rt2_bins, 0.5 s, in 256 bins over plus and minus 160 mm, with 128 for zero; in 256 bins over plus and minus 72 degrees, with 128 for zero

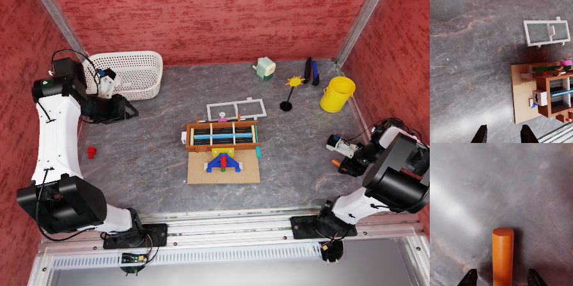R 199 -430 20, 13 12 -98, 73 -68 1, 42. L 310 282 245, 37 -45 -82, -13 -89 43, 30. Camera -133 34 831, 49 0 -87, -5 -100 -2

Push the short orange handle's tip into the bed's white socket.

0 128 128 129 128 128 128 131 128 128 128 128 128 128 169
